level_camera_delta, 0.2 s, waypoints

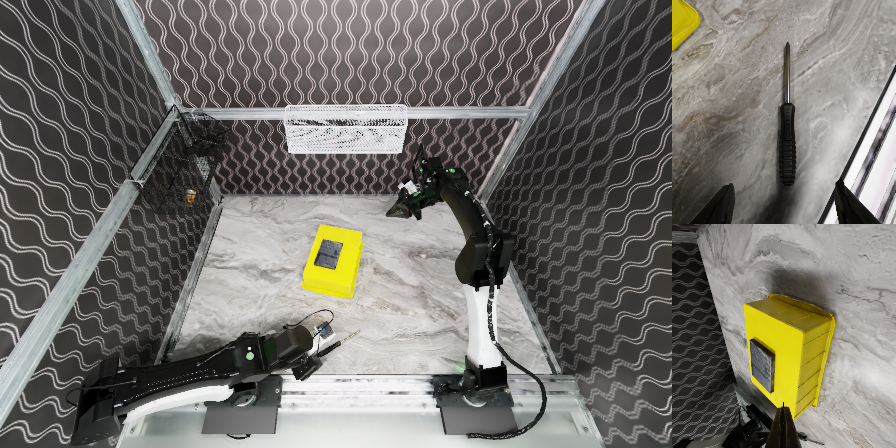R 175 700 609, -73 68 10, 67 73 -12, 0. L -58 823 214, 51 80 31, 52 0 -86, 65. Camera 889, 0 78 63, 100 0 0

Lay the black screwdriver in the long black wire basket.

R500500500500500500501 L509515503500502499474
